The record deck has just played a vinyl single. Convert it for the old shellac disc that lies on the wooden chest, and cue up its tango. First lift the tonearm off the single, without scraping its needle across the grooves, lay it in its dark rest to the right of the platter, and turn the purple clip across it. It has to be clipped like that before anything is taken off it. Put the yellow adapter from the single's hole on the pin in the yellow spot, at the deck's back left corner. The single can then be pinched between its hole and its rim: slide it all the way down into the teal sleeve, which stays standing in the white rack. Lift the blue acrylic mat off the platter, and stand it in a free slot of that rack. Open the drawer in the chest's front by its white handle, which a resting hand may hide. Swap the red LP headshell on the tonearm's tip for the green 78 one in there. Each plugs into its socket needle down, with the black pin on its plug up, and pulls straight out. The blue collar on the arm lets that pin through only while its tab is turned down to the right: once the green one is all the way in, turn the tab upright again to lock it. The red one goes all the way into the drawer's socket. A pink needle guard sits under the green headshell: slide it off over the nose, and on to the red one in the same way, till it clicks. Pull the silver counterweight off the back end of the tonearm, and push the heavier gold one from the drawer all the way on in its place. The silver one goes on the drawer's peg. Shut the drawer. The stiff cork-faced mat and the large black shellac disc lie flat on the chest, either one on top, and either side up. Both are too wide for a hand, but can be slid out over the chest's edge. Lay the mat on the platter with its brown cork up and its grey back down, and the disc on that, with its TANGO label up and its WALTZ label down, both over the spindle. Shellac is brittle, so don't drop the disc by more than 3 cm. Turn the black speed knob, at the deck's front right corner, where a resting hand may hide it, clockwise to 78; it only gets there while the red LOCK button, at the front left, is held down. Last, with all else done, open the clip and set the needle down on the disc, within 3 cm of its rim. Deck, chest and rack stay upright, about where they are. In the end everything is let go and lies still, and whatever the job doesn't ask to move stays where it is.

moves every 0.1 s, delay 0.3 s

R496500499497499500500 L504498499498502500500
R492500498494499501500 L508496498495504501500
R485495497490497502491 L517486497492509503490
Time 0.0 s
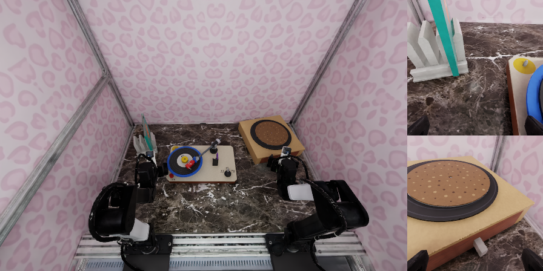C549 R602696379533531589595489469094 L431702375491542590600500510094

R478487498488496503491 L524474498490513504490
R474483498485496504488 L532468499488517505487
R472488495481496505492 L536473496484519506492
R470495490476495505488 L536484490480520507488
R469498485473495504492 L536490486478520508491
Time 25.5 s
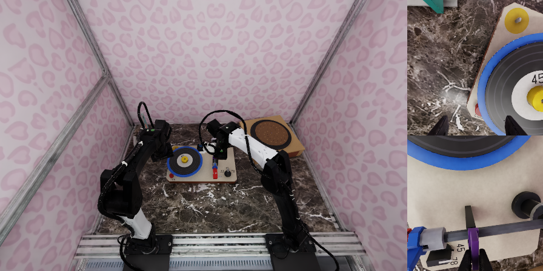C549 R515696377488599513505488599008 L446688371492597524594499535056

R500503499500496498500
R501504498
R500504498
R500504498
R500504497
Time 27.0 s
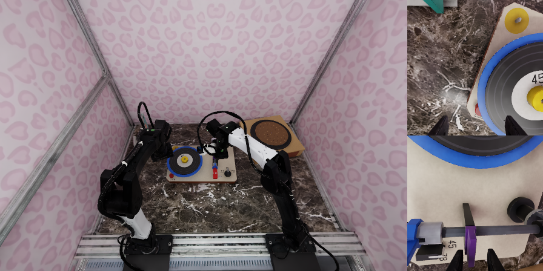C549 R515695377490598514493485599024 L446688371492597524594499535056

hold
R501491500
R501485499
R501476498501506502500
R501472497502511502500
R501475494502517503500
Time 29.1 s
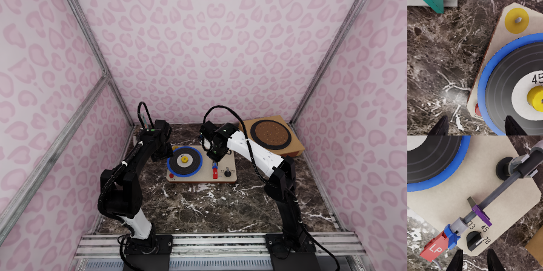C549 R513683369498596526567482572024 L446688371492597524594499535056

R501487499509530508500
R501488499509530508500
R502491498509530508500
R503494498509529507500
R503496498509529507500
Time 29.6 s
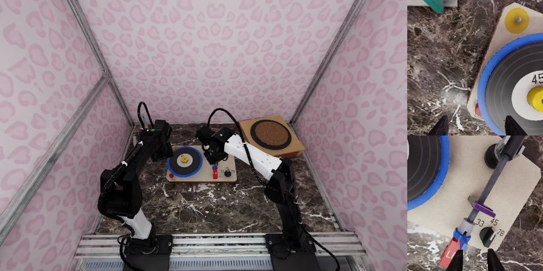C549 R511684367503595531587483545024 L446688371492597524594499535056

R501495500509529508500
R501502501509525507500
R501510502508520506500
R502514504506514504500
R501510506507509504500
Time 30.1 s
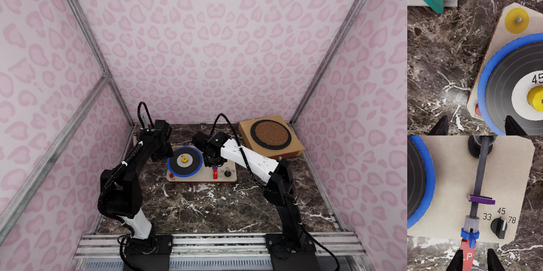C549 R511686364509594533598486514024 L446688371492597524594499535056

R499506509507505505500
R499506508506503504500
R501499508506502508500
R503494508506502512500
R508492507505502516500
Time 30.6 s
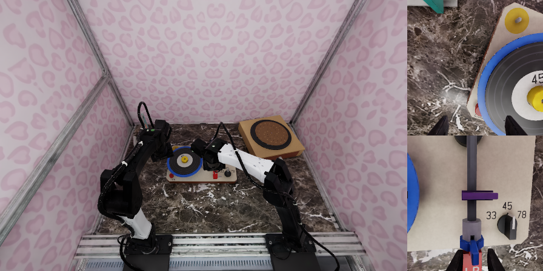C549 R512695362512594532599487501024 L446688371492597524594499535056

R510492506504501519500
R511493507503501521500 L506501502500497501500
R511493508503501521500 L513502504500496501500
R511494508503500519500 L526503508500492501500
R510496507503500516500 L537501512501490500500
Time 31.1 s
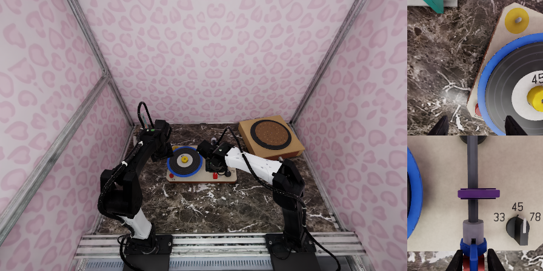C549 R512697362497594535600503499024 L446688371492597524594499535056

R509498507503500514500 L539498515502488499500
R508499507503500514500 L539497515503486499500
R508499507503500514500 L537498514503485499500
R508500506504500513500 L537499513502485499500
R507499506504501509500 L524498508502488499500
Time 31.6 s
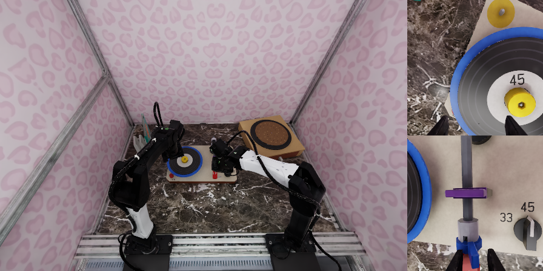C549 R513697362475591534596527499024 L458692374489597520591502541056

R508500506504501511500 L513502505502491499500
R508501506503501514500 L505507502501493500500
R508502506503501518500 L502506503501495500500
R508503506502501519500 L501505503501497500500
R508503505502502518500 L500501502
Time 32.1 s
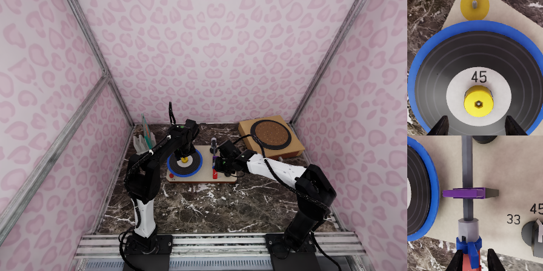C549 R514697362461585534591542499024 L470694378487597520586501552056

R508504505502502518500
R508505505502502517500
R507505505502502517500
R507506505502503516500
R507506505502503515500
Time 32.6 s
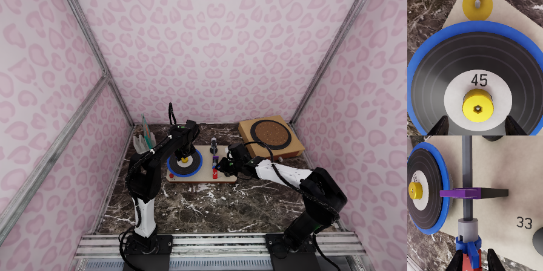C549 R514698362440573534577563500024 L470696378487597519584501554056

R507507505502503514500
R507507505502503514500
R505507505502503514500
R505507505502503513500
R504507505502503512500
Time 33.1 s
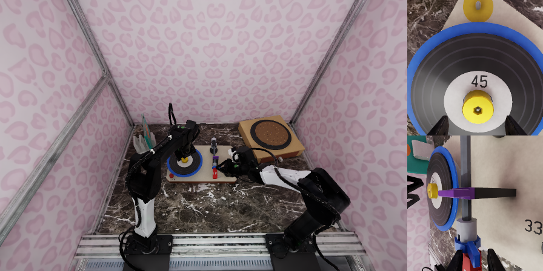C549 R515699362426559534562578499024 L470696378486597520584500555056

R504507505502503512500
R504507505502503512500
R504507505502503511500
R505508506501504510500
R505509506501505509500
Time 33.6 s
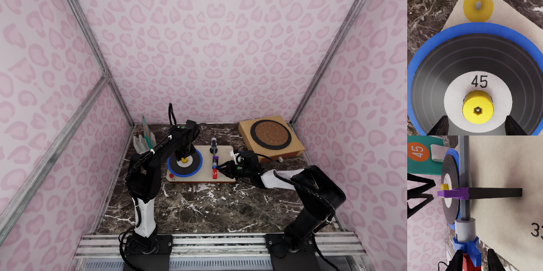C549 R515700362417544533547588499024 L470696378486597520584501555056

R506512506500506505500
R507514505499506501500
R508517505498507498500
R509520504497507497500
R509519504497506496500
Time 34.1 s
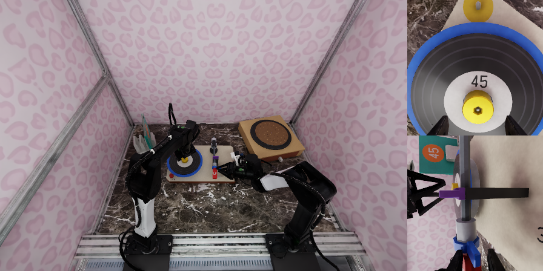C549 R515700362411532532534594500025 L470696378486597520584501555056

R509519504497506496500
R509519504497506495500
R509519504497506495500
R509519504497507495500
R509519504497507495500
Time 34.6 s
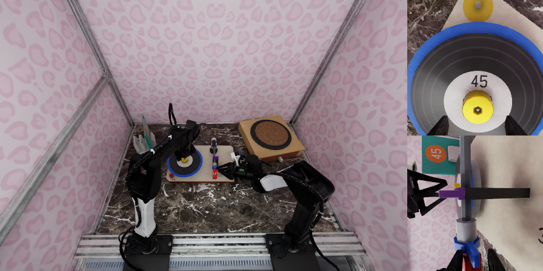C549 R515700362410530533532595500025 L470696378486597520584500555056

R509519504497506495500
R509519504497506495500
R509519504497506495500
R509519504497506495500
R509519504497506495500
R508513505498506496500 L502505500
R507508507499506496500 L503510501501500500500
R507502508500506497500 L503515501
R506496510501506498500 L502516502
R506497510501506498500 L501514504
R506497510502506498500 L501513505
R512495509502506498500 L501509505
R518493508502505498500 L501505505
R527490507502505496505 L501502505
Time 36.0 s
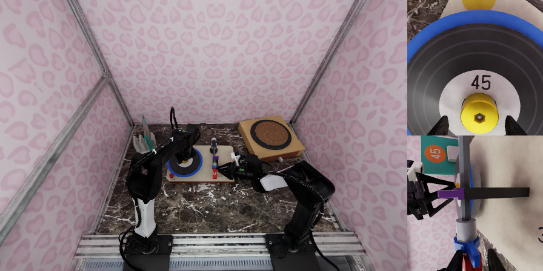C549 R515700362411531532532595499025 L470701377486597520584501554056

R534485505504503496505 L501502504
R528479502509499490509 L500502503500499500495
R519479497512495484506 L500502503500500500495
R510480496513492480509 L500502503500500500494
R507480499515491477507 L500502502500500500494
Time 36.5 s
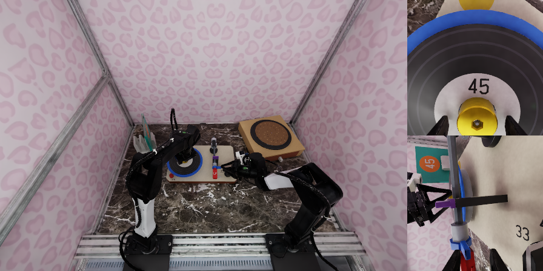C549 R522700365415537537537593493031 L470702378487597521584500554055

R508483499515491475510 L500502502500500500494
R509486497514492474507 L500502502500500500494
R510486496514492474509 L500502501500500501494
R511485497514492474506 L500502501500500501494
R512483499514492474509 L500502501499500501494
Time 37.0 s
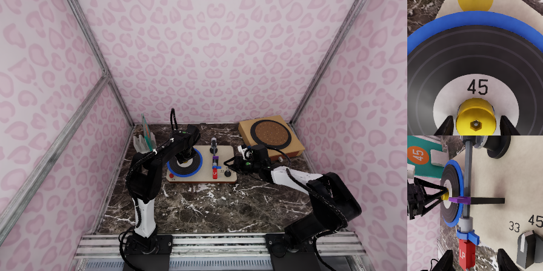C549 R526693364422552535558581506046 L471702378487597521584499554045

R512481500515492474507 L500502501499500500494
R512480500515491474510 L500501501499500500494
R512479501515491475507 L500501500500500500494
R513478502515492475509 L501501500500500500495
R513479502515492475506 L501501500500500500507
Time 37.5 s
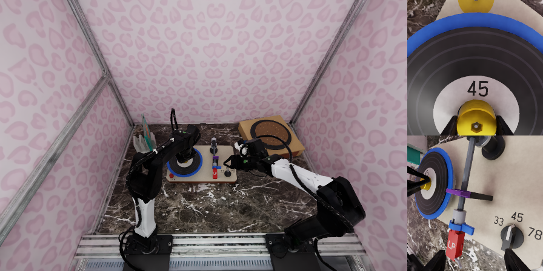C549 R528690363438571534579558521061 L470702378486597521584500554037

R513480502514492475510
R513481503513493477507
R512484504511495482500
R511487504510495483506
R509488504509495484506
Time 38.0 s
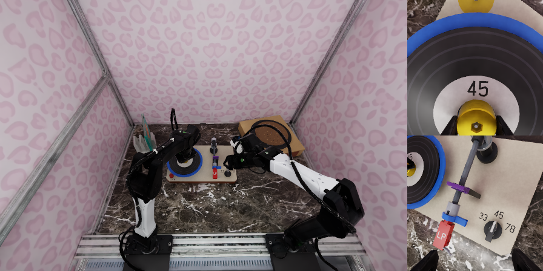C549 R530684362457582537589529536076 L470702378486597521584500554036

R506487505509495485500
R504487505509495488500
R503489505508496490500
R502491505506497494500
R501491507505498497500
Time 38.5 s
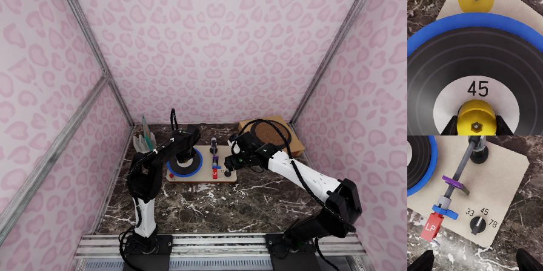C549 R532680361471587541589509544083 L470702378486597521584500554036

R501492507505499499500
R500491507505499500500
R500491507505500500500
R499491507505500501500
R499491507505500501500
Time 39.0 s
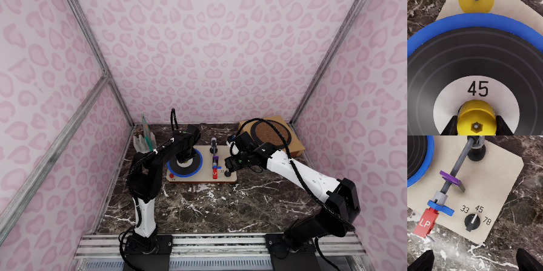C549 R533680360476588542588502547083 L470702378486597521584500555036

R498492506504500501500
R498493505504500502500
R498494504503500502500
R498496502
R500497501
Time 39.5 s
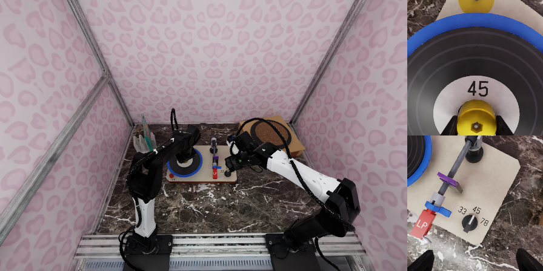C549 R533679361477587544588499547083 L470702378486597521584500555036

R500498500
hold
hold
hold
hold
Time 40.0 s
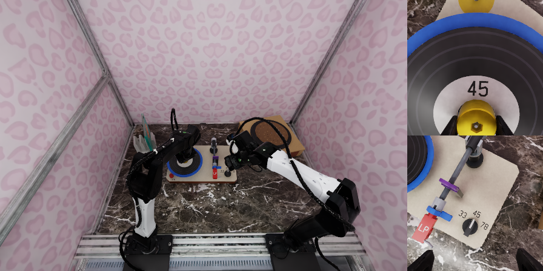C549 R532678362476586545588500547083 L470702378486597521584500555036

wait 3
L500496500
L500491500
L500486499
L499480499
L498470501
L497462502
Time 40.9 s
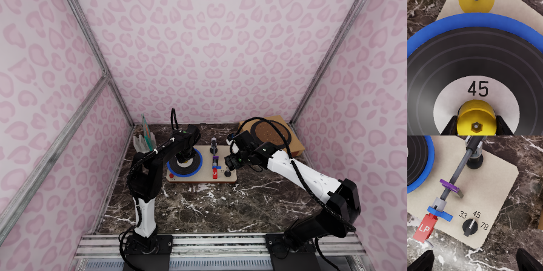C549 R532678362476586546588500547083 L470702378486597521584501555036

L489462514
L480467523
L474476523
L469489522495501501500
L470496521495503501500
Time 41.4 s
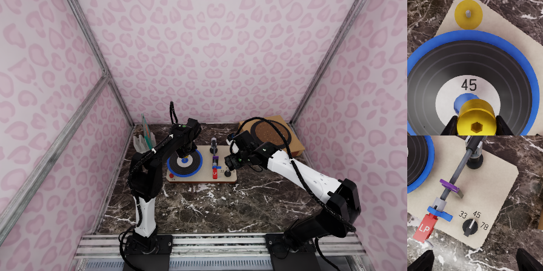C549 R532678362476586546588500547083 L471693383487596524584498555036

L473499522496504501500
L474505522497504501500
L477508521498504500500
L480510518498503500500
L486504513499503500500
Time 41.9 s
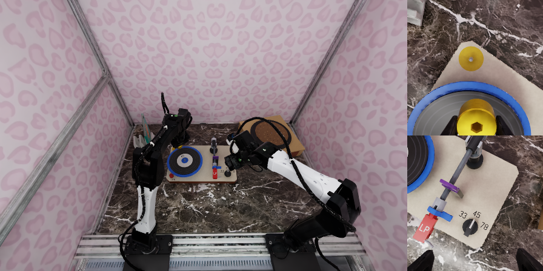C549 R532678362476586546588500547083 L461693397486596522582499557036

L490502510501503499500
L493501507502503499500
L493501507502503499500
L492505505
L492507502
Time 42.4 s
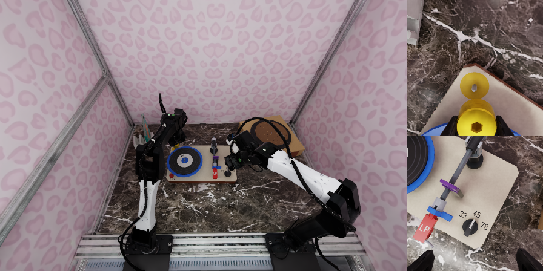C549 R532678362476586546588500547083 L455700404485597520583501556036

L493506499
L494505497
L494504496
L495504496
L495501497
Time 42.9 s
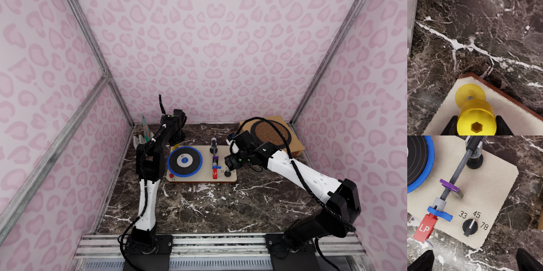C549 R532678362476586546588500547083 L455704406486597522584500555036

L495497497
L495494497
L495494497
L494493496
L494493496
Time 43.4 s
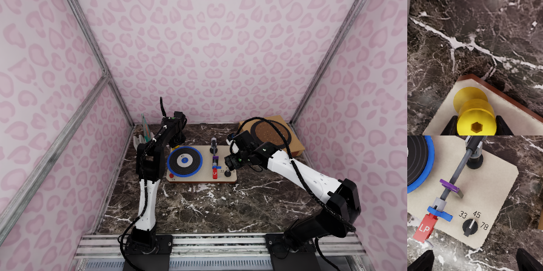C549 R532678362476586546588500547083 L455707406486597521584500555036

L495492496
L497491498
L499490498
L501489499
L500490499
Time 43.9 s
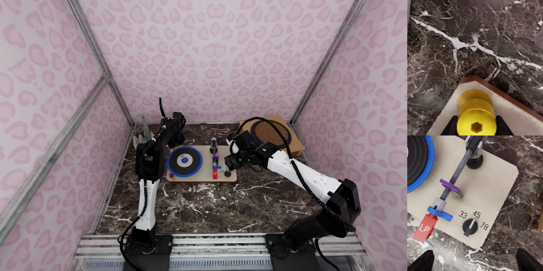C549 R532678362476586546588500547083 L453708406486597520584501554036

L500492500
L500496499
hold
hold
hold
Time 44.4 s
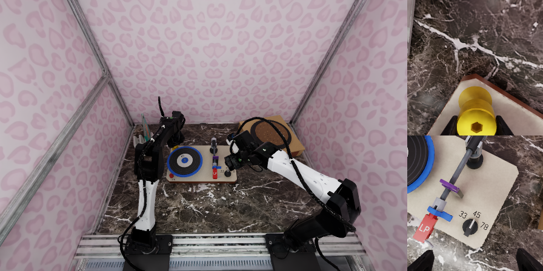C549 R532678362476586546588500547083 L453706405487597522584500554036

L500504500
L499508500
L499511500
L500511502
L500509505
L500509506
L500512506
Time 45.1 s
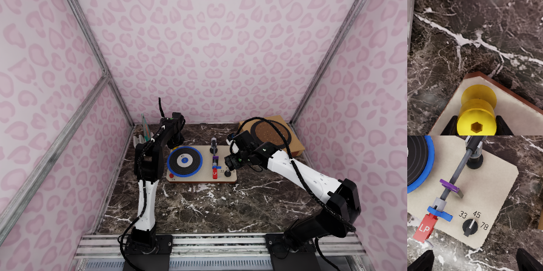C549 R532678362476586546588500547083 L453708404486597519584501554036

L500514505501499500500
L500513505
L500513505
L500513505
L500513505
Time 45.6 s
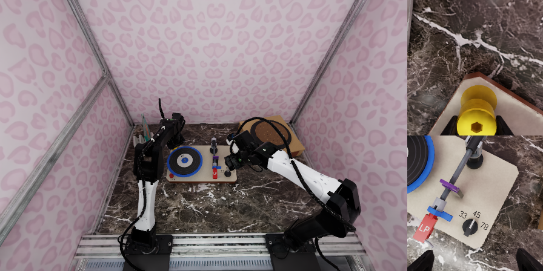C549 R532678362476586546588500547083 L453708404486597521584500554037

L500513504
L500513503
L499512501
L499511500
L500507499
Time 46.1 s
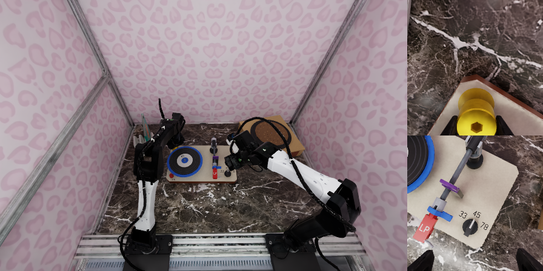C549 R532678362476586546588500547083 L453708405487597522584499554037

L500503499
hold
hold
hold
hold
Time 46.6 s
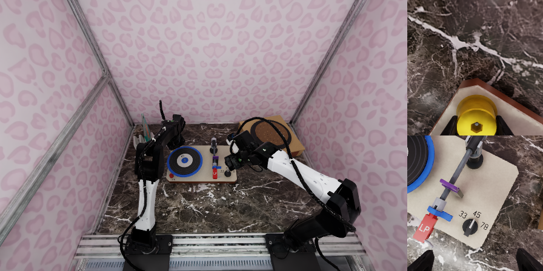C549 R532678362476586546588500547083 L453712405486597521584500554037

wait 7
L500499500500500500514
L500499500500500500509
hold
hold
hold
hold
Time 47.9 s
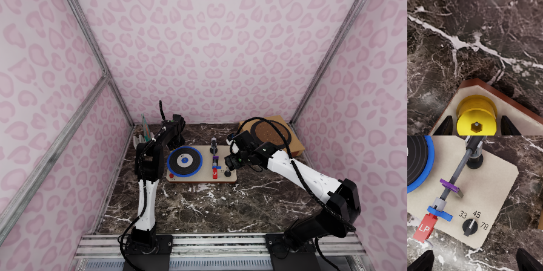C549 R532678362476586546588500547083 L453712405486597521584500554047

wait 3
L500492499
L500485499
L500470499501502500500
L501455501503503500500
L501461501503503500500
L502466495506510501500
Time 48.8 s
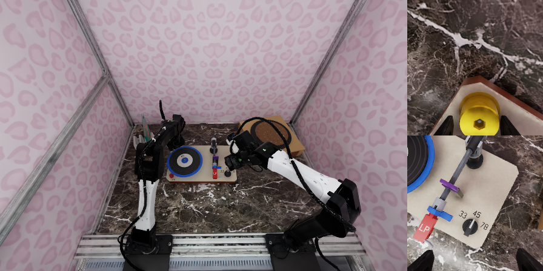C549 R532678362476586546588500547083 L453711404486597519584501554046

L502471489508517503500
L502472486510523504500
L503470493513526504500
L506472498515527504500
L507474499515528505500
